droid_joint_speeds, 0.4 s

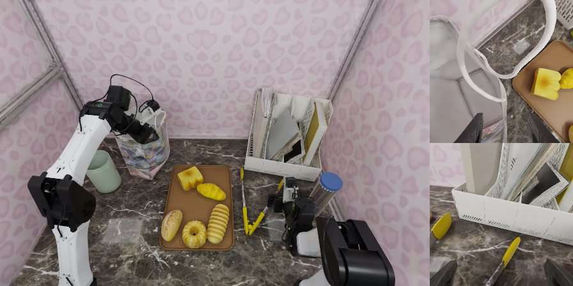R joints -6 90 14 61 -5 -6, 375 -322 97, 97 1 -25, 3 -100 7, 93. L joints -7 122 133 -67 20 31, 511 184 250, 47 -40 -78, -68 -73 -4, 50. Camera -91 -45 810, 71 -1 -71, 0 -100 2

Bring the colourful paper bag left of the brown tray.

[0.00, 0.00, 0.00, 0.00, 0.00, 0.00, 0.00, 0.00, 0.01, 0.02, -0.01, 0.00, 0.00, 1.00]
